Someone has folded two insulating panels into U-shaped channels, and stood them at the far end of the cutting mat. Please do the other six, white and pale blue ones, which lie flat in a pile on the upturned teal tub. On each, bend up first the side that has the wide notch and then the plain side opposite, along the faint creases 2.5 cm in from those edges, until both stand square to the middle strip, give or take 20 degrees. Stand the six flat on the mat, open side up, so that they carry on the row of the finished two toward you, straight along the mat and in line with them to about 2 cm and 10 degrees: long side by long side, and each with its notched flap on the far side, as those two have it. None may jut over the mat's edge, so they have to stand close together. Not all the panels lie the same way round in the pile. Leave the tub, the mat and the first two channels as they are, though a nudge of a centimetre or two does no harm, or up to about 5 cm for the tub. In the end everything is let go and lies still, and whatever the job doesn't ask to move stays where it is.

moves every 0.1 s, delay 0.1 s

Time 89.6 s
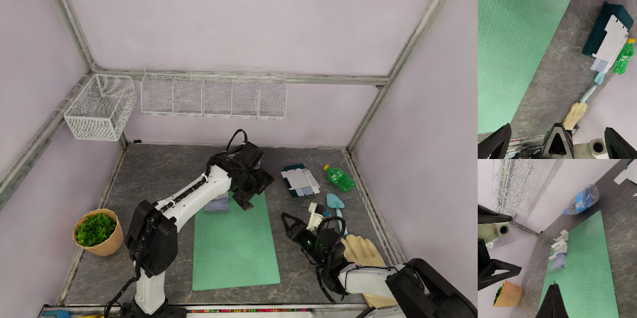C548 R552684357448516584554583518000 L531671367553583519565446553092

R530500503495507510540 L513504515508494495488
R533500503494508512540 L515505517509493494493
R537495507495509515540 L517507520511492493500
R535491510496508518540 L518505525513491491500
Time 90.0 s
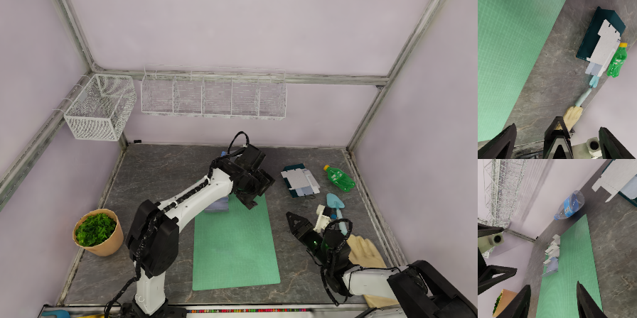C548 R561687358455518587549587508066 L535673370555579526561440552081

R532491510496507517527 L516504525513491492500
R530493514495507517511 L518503527514490491500
R528495518494507518500 L520504529515490490500
R525496519495507516500 L517507526513491491500
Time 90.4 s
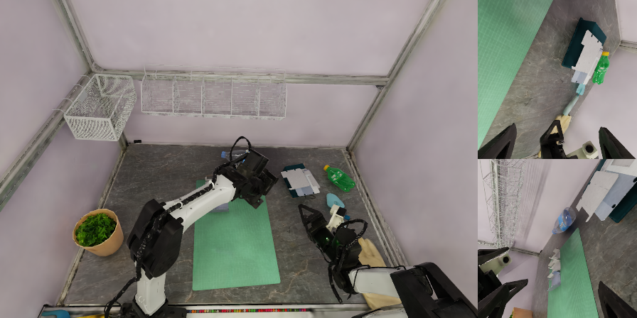C548 R573687362462516591536593498092 L539675376558571540552430549081

R522496527495507517500 L517509527513491491500
R519493534496508518500 L517507528515490491500
R517491533497507517500 L516504526514491491500
R515492536497508517500 L516505526515490491500
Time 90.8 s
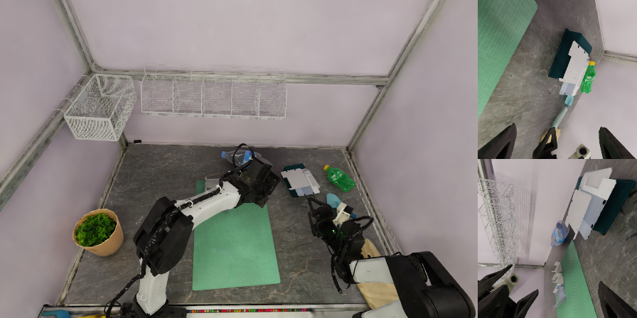C548 R580688371469518593521597489092 L544680382558563551544423546081

R513493539496509518500 L515505527515490490500
R511495537496509516500 L513504525515490491500
R509496524497507512500 L514506527516490490500
R509499511497505507500 L515507529518488488500
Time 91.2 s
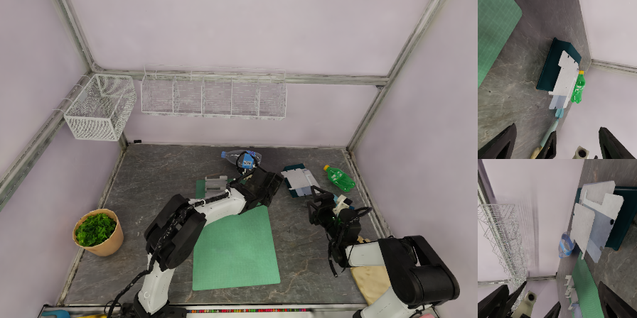C548 R582687381472515595507599486092 L549684388557554562536416540081

R508501505497503504500 L516509531520487487500
R507502504497503503500 L515511532520486487500
R506501504498502502500 L509501524516490489500
R505501504498502502500 L507495523517490488500
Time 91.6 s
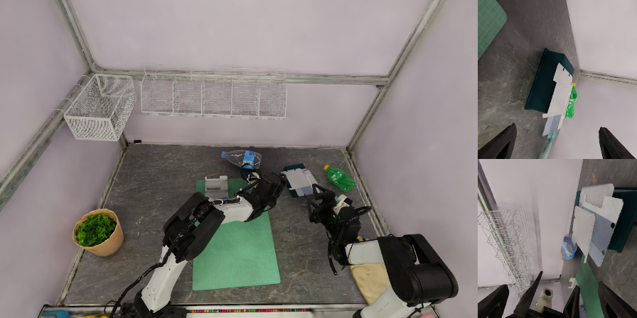C548 R582687381473516595504599484092 L554694395553542573526409533081

R504500504 L506487523517490487500
R503500503 L508489522517491488500
R502501501 L506490516513493491500
L505487514513494491500
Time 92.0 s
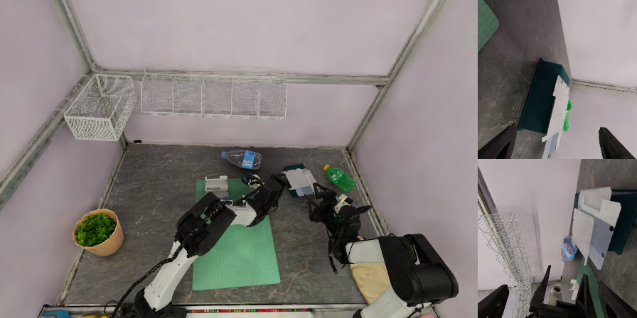C548 R583687382474517595502599483092 L556698399550531581519405525081

L504483513513494491500
L505485513512495491500
L504490511511495493500
L504492510510496494500
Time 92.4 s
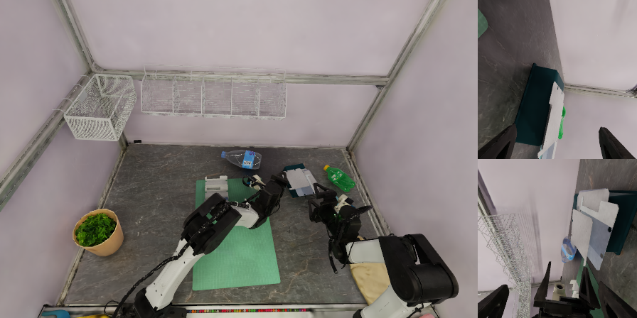C548 R584687382475517595502599483092 L557698402548523585513403519081

L503491509510496494500
L503491509510496494500
L502489507509497495500
L501488505507498496500
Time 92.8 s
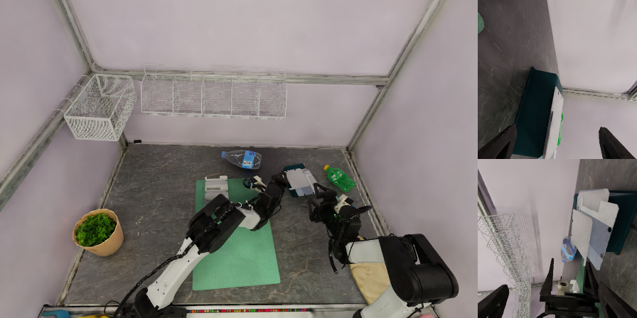C548 R584687382475517595502599483092 L558700404546518587509402515081

L500487503506498497500
L500486503506499497500
L501487502506499498500
L501488502506499498500
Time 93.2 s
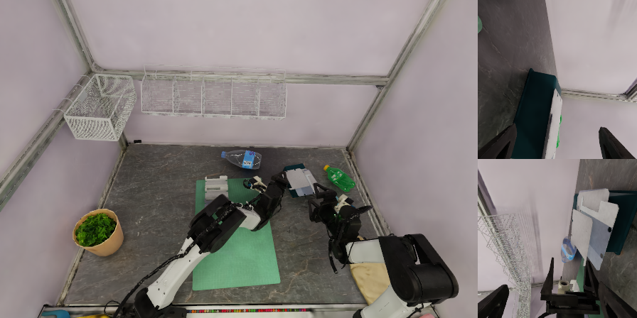C548 R584687382475517595502599483092 L558699405545516588508401514081

L501490502505499498500
L501494501503500499500
hold
hold
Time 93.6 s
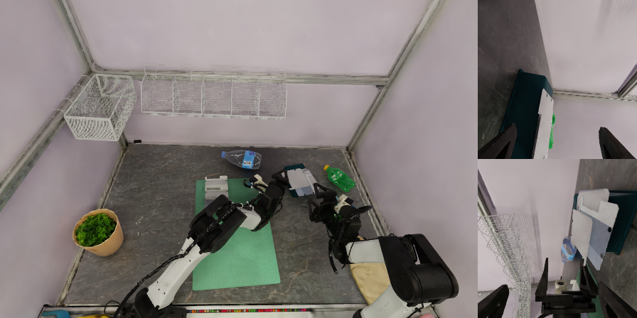C548 R584687382475517595502599483092 L559696405545511589506401510081

hold
L500503500
L500503500
hold
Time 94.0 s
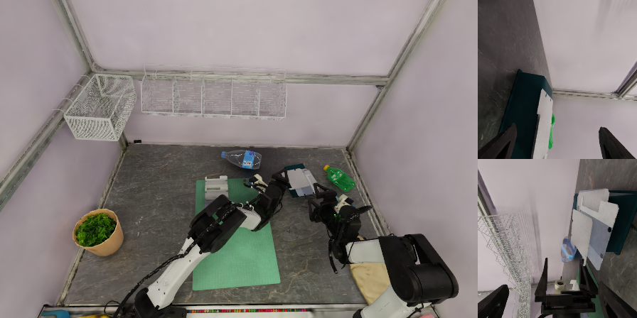C548 R584687382475517595502599483092 L559697405545511589506401510081

hold
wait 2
L503507505
L507513509500499500500
L506514509
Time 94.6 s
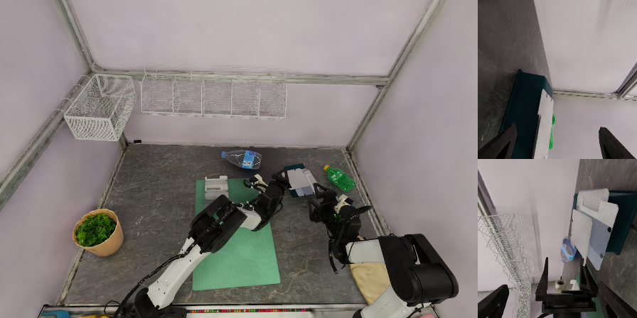C548 R584687382475517595502599483092 L560697406545510589505401509081

L505512511
L503506511
L504501514
L503503510
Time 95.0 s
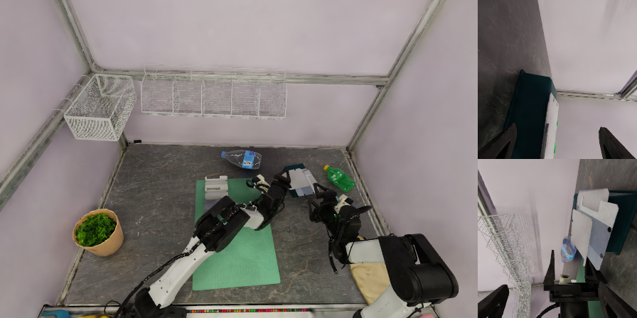C548 R584687382475517595502599483092 L563700409545509589504400508081

L502506508
L500508508497500503500
L499507508497500502500
L499505509498499502500
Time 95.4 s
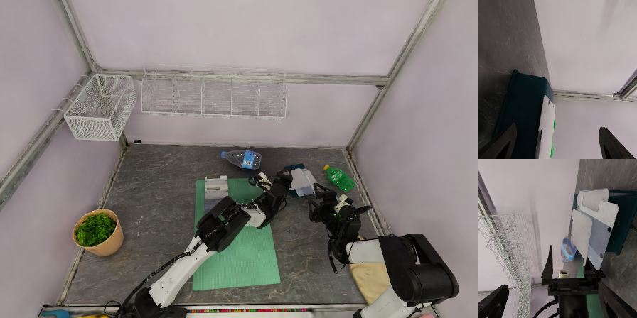C548 R584687382475517595502599483092 L565700411545509589504400508081

L499504511
L498505510498499502500
L497506508497499502500
L495506505497500502500
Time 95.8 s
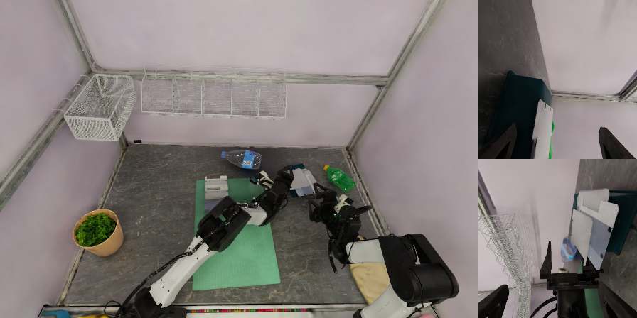C548 R584687382475517595502599483092 L566699413545509589504400508081

L495506504
L495506504
L496506503
L496505503
